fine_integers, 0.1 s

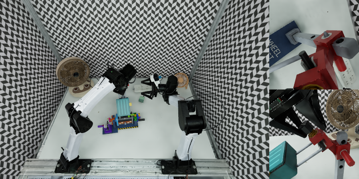R 409 -104 255, 4 100 0, 100 -4 0, 92. L 404 34 263, 54 9 -84, 80 -35 48, 44. Camera -114 -60 871, 64 1 -77, 1 -100 -1
40861,-10351,25540,-12396,-11864,-12349,9173,40419,3352,26344,22749,16223,7528,4380

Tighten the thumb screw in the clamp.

40856,-10351,25543,-12399,-11856,-12320,9257,40178,3314,26882,22582,16137,7419,4362
